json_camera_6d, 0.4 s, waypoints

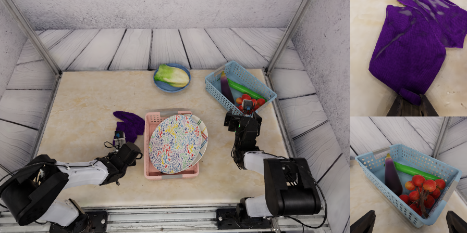R 283 -15 910, 21 -64 74, 98 14 -16, 87. L -217 154 942, -8 -20 98, 99 -11 6, 20. Camera 901, 1 -52 -86
{"right": {"position": [0.283, -0.015, 0.910], "rotation": [0.003, -0.753, -0.658, 0.978, 0.140, -0.156], "gripper": 0.087}, "left": {"position": [-0.217, 0.154, 0.942], "rotation": [-0.093, -0.974, -0.205, 0.992, -0.108, 0.062], "gripper": 0.020}}

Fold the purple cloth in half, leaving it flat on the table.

{"right": {"position": [0.283, -0.015, 0.909], "rotation": [0.003, -0.753, -0.659, 0.978, 0.140, -0.156], "gripper": 0.087}, "left": {"position": [-0.219, 0.139, 0.924], "rotation": [-0.116, -0.991, -0.072, 0.991, -0.120, 0.060], "gripper": 0.000}}
